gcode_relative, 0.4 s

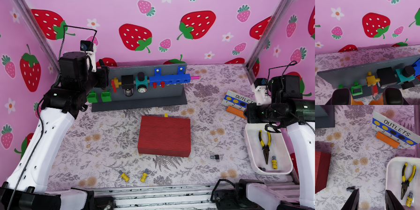R 255 -328 263, 50 -1 -87, -1 -100 1, 38. L 413 225 354, 87 -12 -47, -14 -99 0, 59. Camera -90 42 874, 55 -4 -84, -5 -100 1

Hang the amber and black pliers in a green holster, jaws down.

T1 G91 G1 X0.0 Y0.0 Z0.0 A0.0 B0.0 C0.0 S38.0
T2 G91 G1 X43.7 Y22.2 Z-71.3 A-0.2 B-0.2 C0.0 S18.6
